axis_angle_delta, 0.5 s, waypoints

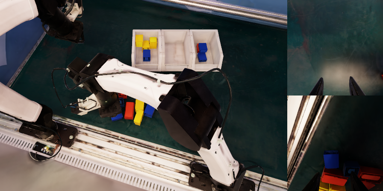R 128 106 68, 2 1 -100, 85 52 2, 47. L 326 306 148, 33 0 -94, 0 -100 0, 41. Camera -87 -78 699, 42 13 -90, 28 -96 -1

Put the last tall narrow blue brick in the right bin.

right position: -0.9 0.0 -4.9; rotation: -0.64 0.42 0.65 2.2; gripper: 4.7
left position: 0.0 0.0 0.4; rotation: -0.46 -0.84 -0.27 0.8; gripper: 4.0
